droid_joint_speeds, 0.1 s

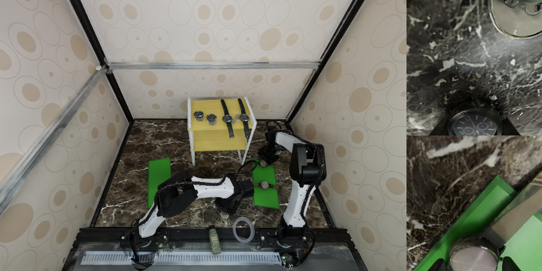R joints 0 119 85 -56 0 57, 383 -310 30, -2 0 -100, -85 -53 1, 50. L joints -70 122 86 -57 3 -37, 122 -60 16, -9 2 -100, -54 -84 3, 44. Camera -119 53 876, 64 0 -77, 0 -100 1

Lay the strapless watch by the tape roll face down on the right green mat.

[0.00, 0.00, 0.00, 0.00, 0.00, 0.00, 0.48, 0.00, 0.00, 0.00, 0.00, 0.00, 0.00, 0.63]
